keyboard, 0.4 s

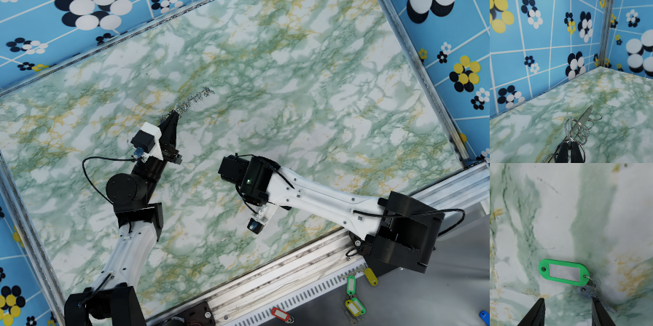R 98 778 -37, 29 95 -14, -81 32 49, 35. L -155 660 128, 42 3 91, 91 -1 -42, 2. Camera 815, 0 100 4, 100 0 0

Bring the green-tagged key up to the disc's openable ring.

R> d3 r6 s2 i2 e15 j5 x1 L> x2
